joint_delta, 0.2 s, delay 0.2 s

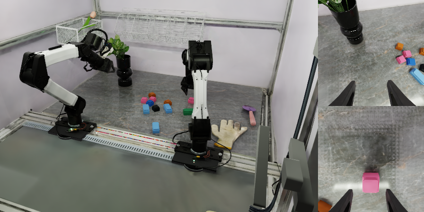R joints 20 117 89 -49 5 21, 419 -169 53, 25 -1 -97, -4 -100 0, 53. L joints -12 47 45 -39 -1 1, 267 248 201, 72 -16 -67, -21 -98 0, 53. Camera -901 -447 735, 82 29 -49, 33 -94 0

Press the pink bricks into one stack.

R497525463561499497499 L500501500499500500499
